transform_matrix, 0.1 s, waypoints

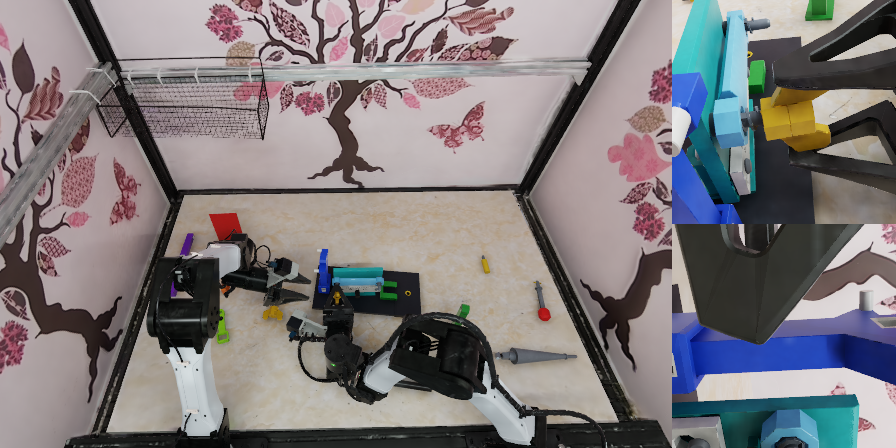R 317 55 86, 100 1 -1, 1 -4 100, 49. L 338 134 86, -7 -94 -34, -99 11 -11, 35. Camera -126 64 894, 64 -1 -77, -3 -100 0
right matrix: -0.010 0.008 1.000 0.317 0.999 -0.043 0.011 0.055 0.043 0.999 -0.007 0.086; gripper: 0.049
left matrix: -0.145 -0.987 -0.067 0.338 -0.324 0.111 -0.940 0.134 0.935 -0.114 -0.336 0.086; gripper: 0.035

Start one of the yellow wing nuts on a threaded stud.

right matrix: -0.008 0.006 1.000 0.316 0.999 -0.047 0.008 0.051 0.047 0.999 -0.006 0.086; gripper: 0.007
left matrix: -0.150 -0.987 -0.059 0.338 -0.324 0.106 -0.940 0.134 0.934 -0.122 -0.336 0.086
